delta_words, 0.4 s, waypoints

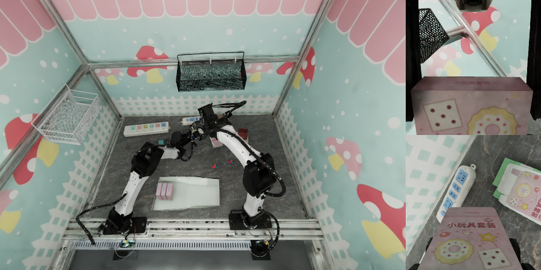R 24 695 594, -1 71 71, 53 60 -59, 68. L 11 728 618, 85 -36 38, 53 61 -59, 65. Camera 922, -2 80 60, 100 2 0

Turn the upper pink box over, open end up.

R up 3 near 1 tipaway 0 close 10 L right 0 tipaway 0 close 5
